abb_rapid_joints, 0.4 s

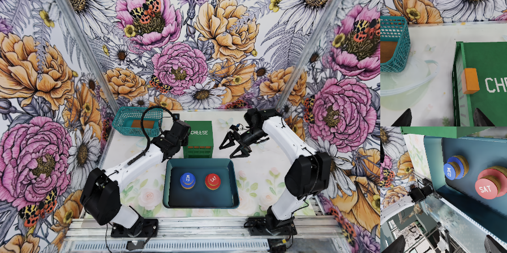R joints 12 99 90 -86 -52 10, 259 -112 236, -21 75 -62, -11 -65 -75, 82. L joints -37 87 67 -24 -27 -22, 377 116 213, 78 -1 -62, -4 -100 -3, 65. Camera -133 47 886, 64 1 -77, -1 -100 -2
T_ROB_R: MoveAbsJ [12.1,98.8,90.0,-86.3,-51.5,10.4], vmax, fine, tool0;
T_ROB_R: g_MoveTo 82.1;
T_ROB_L: MoveAbsJ [-36.6,86.7,66.8,-24.1,-27.4,-21.7], vmax, fine, tool0;
T_ROB_L: g_MoveTo 65.2;

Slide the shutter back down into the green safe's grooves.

T_ROB_R: g_MoveTo 82.3;
T_ROB_L: MoveAbsJ [-33.3,82.2,64.9,-22.0,-25.6,-18.8], vmax, fine, tool0;
T_ROB_L: g_MoveTo 93.4;
